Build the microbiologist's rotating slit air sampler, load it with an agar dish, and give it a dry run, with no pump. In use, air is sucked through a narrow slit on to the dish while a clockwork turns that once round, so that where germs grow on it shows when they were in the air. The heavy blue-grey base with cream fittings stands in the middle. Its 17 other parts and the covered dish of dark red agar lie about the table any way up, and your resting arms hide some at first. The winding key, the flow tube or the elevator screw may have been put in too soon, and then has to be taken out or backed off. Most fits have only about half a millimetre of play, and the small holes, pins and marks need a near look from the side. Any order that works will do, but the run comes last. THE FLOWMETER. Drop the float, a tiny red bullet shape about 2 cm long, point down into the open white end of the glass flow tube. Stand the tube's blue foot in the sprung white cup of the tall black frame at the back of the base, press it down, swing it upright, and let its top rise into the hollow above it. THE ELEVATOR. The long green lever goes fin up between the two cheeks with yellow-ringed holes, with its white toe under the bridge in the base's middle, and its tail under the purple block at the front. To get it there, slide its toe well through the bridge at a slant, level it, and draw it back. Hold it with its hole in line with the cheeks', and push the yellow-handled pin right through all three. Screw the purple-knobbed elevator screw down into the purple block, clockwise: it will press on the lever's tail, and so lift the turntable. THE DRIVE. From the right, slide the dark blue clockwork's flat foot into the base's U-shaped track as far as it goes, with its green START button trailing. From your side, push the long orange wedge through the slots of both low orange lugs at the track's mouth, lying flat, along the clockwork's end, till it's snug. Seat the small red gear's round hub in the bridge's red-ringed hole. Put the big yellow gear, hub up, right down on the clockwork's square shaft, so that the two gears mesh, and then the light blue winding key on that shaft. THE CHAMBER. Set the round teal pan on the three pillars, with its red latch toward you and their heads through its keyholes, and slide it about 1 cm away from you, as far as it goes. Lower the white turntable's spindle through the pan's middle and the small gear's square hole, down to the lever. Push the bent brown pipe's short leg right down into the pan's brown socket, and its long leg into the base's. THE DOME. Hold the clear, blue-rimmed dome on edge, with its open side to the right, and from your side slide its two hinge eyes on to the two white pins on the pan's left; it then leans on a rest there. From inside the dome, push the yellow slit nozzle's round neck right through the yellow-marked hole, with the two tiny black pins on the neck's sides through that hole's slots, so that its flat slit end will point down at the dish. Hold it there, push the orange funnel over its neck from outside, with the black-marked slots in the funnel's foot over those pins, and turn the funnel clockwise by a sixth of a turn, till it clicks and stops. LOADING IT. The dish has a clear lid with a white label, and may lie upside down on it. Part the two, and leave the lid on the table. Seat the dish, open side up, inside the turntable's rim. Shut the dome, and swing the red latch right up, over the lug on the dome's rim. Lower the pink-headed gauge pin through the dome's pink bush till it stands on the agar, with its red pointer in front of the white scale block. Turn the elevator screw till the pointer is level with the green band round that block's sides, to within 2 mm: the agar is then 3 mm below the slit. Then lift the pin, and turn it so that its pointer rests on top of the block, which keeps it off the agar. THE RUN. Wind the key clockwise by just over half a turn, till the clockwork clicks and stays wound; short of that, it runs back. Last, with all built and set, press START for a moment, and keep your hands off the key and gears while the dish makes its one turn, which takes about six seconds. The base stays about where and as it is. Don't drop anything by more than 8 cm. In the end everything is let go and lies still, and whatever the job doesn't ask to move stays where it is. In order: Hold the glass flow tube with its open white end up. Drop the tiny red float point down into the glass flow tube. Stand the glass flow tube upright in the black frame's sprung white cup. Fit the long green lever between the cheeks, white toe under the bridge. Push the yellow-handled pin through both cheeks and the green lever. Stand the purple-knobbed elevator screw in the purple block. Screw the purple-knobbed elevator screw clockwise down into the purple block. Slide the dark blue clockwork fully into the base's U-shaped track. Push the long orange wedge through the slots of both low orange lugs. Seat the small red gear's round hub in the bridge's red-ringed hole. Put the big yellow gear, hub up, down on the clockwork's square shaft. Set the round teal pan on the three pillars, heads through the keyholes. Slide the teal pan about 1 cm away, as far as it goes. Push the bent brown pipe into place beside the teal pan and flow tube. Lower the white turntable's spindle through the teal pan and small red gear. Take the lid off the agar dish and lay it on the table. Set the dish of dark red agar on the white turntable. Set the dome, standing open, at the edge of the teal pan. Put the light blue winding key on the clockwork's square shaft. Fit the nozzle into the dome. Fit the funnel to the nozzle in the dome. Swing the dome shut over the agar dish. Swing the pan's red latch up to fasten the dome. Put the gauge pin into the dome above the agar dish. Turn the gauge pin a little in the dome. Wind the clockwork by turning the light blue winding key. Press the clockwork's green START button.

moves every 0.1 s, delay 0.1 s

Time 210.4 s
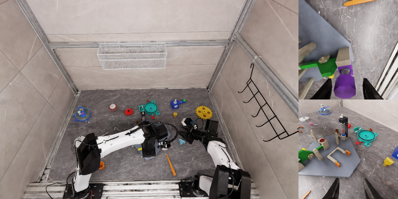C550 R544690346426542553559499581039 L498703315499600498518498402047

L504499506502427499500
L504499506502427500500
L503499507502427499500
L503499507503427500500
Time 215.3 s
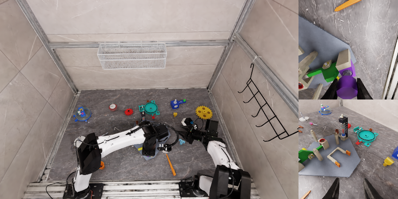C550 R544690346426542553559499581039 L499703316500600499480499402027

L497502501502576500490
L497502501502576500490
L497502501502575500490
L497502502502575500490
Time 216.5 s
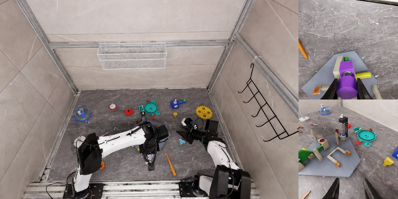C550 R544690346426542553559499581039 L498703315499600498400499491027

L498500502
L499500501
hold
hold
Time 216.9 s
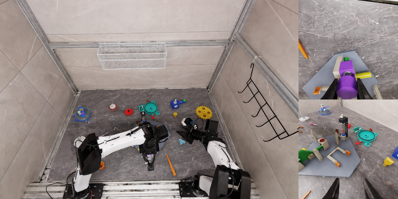C550 R544690346426542553559499581039 L498703315499600499400499491027

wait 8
L499500501501500500521
L499500501501500500521
L499500500500500500515
L498499496
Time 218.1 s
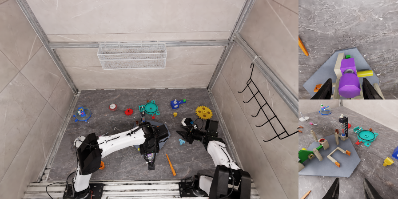C550 R544690346426542553559499581039 L499704317500600502400500491047

L498499495
L498499495
L498499495
L498499495
L498499495
L499499496
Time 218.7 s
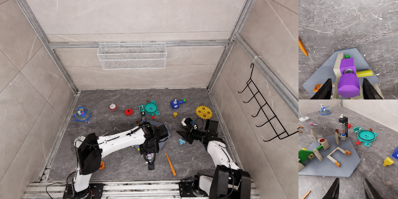C550 R544690346426542553559499581039 L499704317500600501400500491047

L500499497
L500499498
hold
hold
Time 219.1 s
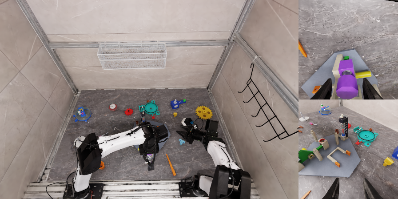C550 R544690346426542553559499581039 L498704316499600500400499491047

hold
L501499500500480500500
L501499501500460500500
L501499501500443500500
L502499501500434499500
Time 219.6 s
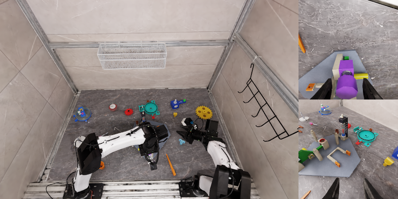C550 R544690346426542553559499581039 L498704316499600500404499471047

L503499501500429499500
L503499501500427499500
L503499502500426499500
L503499502500426499500
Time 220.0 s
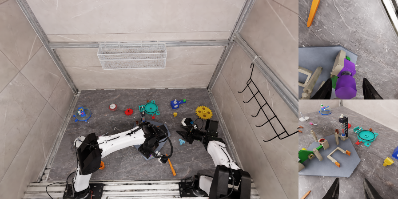C550 R544690346426542553559499581039 L498704315499600499442498419047

L503499503501425499500
L503499504501425500500
L503499504501425500500
L503499505501425499500
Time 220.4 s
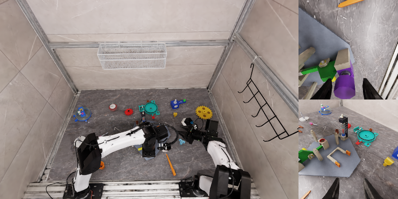C550 R544690346426542553559499581039 L499704315499600498509498400047

L503499505502425499500
L503499506502424499500
L502499507502424499500
L502500507502425500500
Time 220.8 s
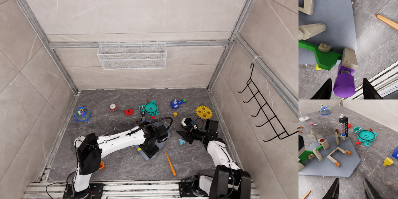C550 R544690346426542553559499581039 L499704315499600497572499430047

L502500507503425500500
L502500508503425500500
L501500508503424500500
L501500508503424500500
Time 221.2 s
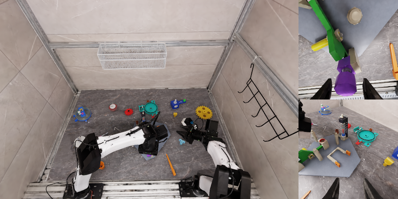C550 R544690346426542553559499581039 L499704315500600497600500494047

L500500507503424500500
L500501507503424500500
L500501508503445500500
L501501508503466499500
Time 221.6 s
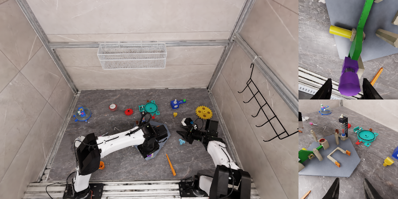C550 R544690346426542553559499581039 L499703315500600497580502560047

L501501508503482499500
L501501508504490499500
L501501508503494500500
L501501508503496500500
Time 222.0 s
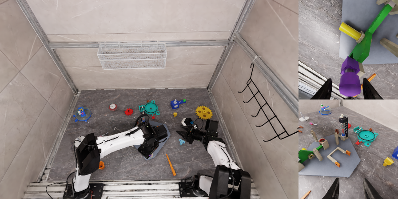C550 R544690346426542553559499581039 L499704315501600497567501575047

L500501507503498500500
L500500507503499500500
L500501505
L499500503
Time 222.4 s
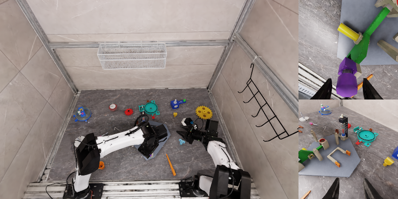C550 R544690346426542553559499581039 L499704316502600499564500577047

hold
hold
hold
L500501499500501500473
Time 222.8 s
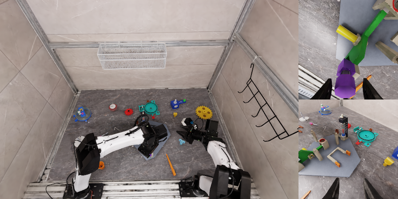C550 R544690346426542553559499581039 L499704317502600500564499577047

L500501499500501500473
L500500499500501500485
L501500501501501500493
L501500501501501500493
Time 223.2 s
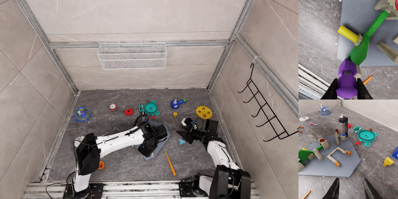C550 R544690346426542553559499581039 L498704317501600500564500577028

L501500501501500500493
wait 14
L502501501500521500490
L502501501500541500490
L502501501500556500490
L502501501500564501490
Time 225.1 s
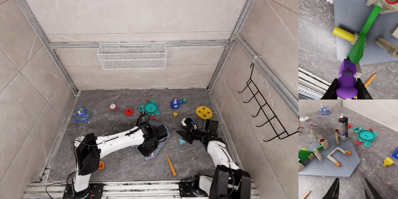C550 R544690346426542553559499581039 L499704317501600500579499562027

L502502500500568501490
L503502501500571500490
L503502500500572500490
L503502500500572500490
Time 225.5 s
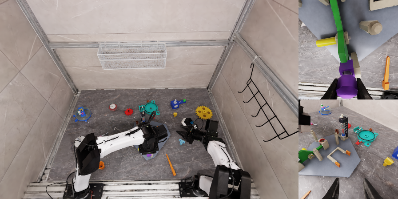C550 R544690346426542553559499581039 L499704316500600500600500503027

L502502500500571500490
L501502499499571501490
L501502499499572501490
L501502499499573500490
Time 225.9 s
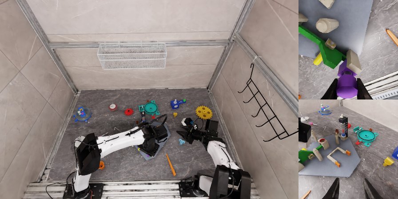C550 R544690346426542553559499581039 L499704316500600500580500440027

L502502499499573500490
L501502499499573500490
L501502498499573501490
L501502498499573501490
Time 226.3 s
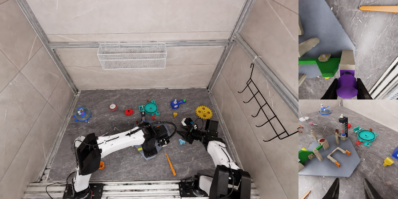C550 R544690346426542553559499581039 L499704316500600500524500403027

L500502499499573501490
L500502499499572500490
L500502499499572500490
L500502499499572501490
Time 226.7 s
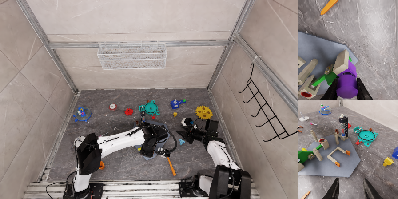C550 R544690346426542553559499581039 L499705316500600500457500410027

L499502499499552501490
L500501499499532500490
L500501500499517500490
L500501500499509500490
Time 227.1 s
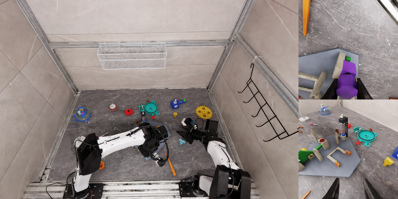C550 R544690346426542553559499581039 L498705316500600500420500440027

L500501499498505500490
L500501499498503500521
L501501500499502500521
L501501499498500500515
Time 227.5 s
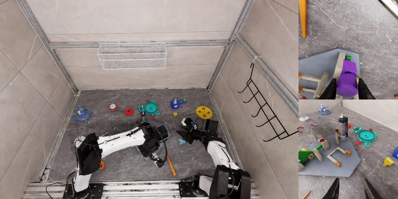C550 R544690346426542553559499581039 L498705317500600502416501445039

L500501496497499500500
L500501495496499500500
L499502495496499500500
L500502495496499500500
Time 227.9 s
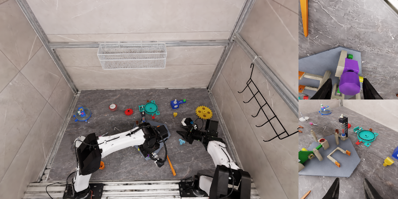C550 R544690346426542553559499581039 L499705317500600503416502446047

L499502495497499501500
L499502496
L498502497
L499502498
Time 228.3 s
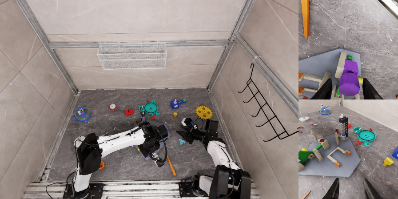C550 R544690346426542553559499581039 L499705316500600500416501445047

hold
hold
hold
hold
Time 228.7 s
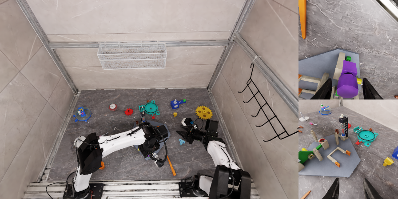C550 R544690346426542553559499581039 L499705316499600500417499445047

hold
R507504509487508497487 L500497500
R513509518474517495487 L500494500
R517503537468522491494 L500492500
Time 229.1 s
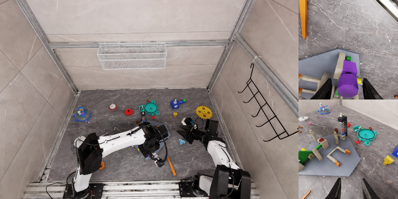C550 R545691347428545553561503579030 L499705316500600500417499445047

R518498549466525487500 L499492499
R520498559468527484500 L499493499
R521501562469528483500 L498493499
R522509563471529481500 L499492499
